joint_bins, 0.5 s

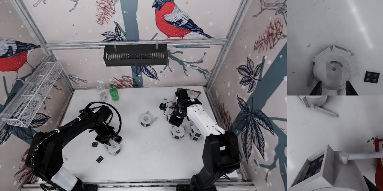R joints 11 95 76 -51 -6 -55, 369 -224 138, 30 17 -94, 88 -43 21, 78. L joints -22 95 67 -64 18 96, 240 153 91, -15 -26 -96, -89 46 1, 34. Camera -97 -62 895, 65 2 -76, 0 -100 -3

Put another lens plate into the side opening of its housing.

128 142 140 119 141 114 176 128 128 128 128 128 129 93
